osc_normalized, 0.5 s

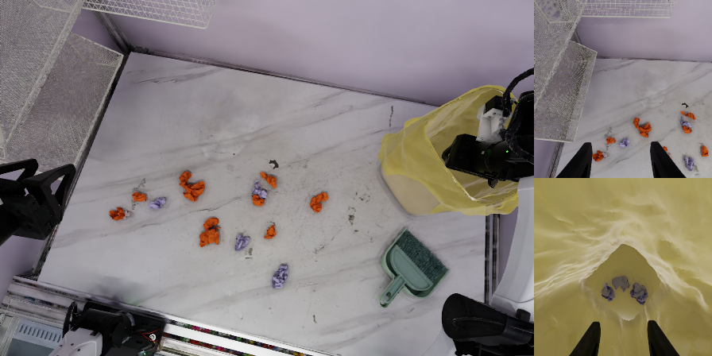R 523 -354 178, 34 -1 -94, -7 -100 -1, 41. L 279 321 389, 80 5 -59, 6 -100 -1, 46. Camera 234 1 770, 25 6 -97, 22 -98 0

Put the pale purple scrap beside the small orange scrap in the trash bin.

[-0.348, 0.093, 0.547, -0.025, -0.223, 0.007, 0.11, 0.000, 0.000, 0.000, 0.000, 0.000, 0.000, 0.00]
